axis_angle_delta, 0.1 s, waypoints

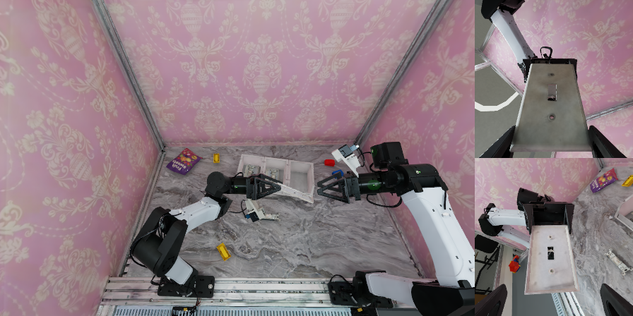R 210 -128 373, 8 93 -35, 68 -31 -66, 92. L 229 -3 346, -13 -97 21, 67 -24 -70, 70. Camera -134 88 897, 65 5 -76, 5 -100 -3

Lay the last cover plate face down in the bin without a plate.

right position: -0.2 0.3 -0.5; rotation: -0.85 -0.44 0.27 0.3; gripper: 9.3
left position: 0.0 0.0 -0.1; rotation: -0.48 -0.88 -0.01 0.1; gripper: 4.8
